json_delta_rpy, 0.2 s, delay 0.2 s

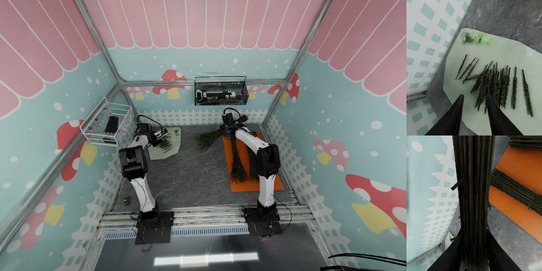R 531 -147 167, 68 0 -74, -65 -46 -60, 36. L 528 348 82, 59 -26 -76, -75 -52 -40, 39. Camera -126 55 884, 65 -4 -76, -5 -100 2

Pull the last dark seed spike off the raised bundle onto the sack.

{"right": {"position": {"x": -13.0, "y": -12.4, "z": -4.3}, "rotation": {"roll": -3.2, "pitch": 3.9, "yaw": 6.6}, "grip": 0.00}}
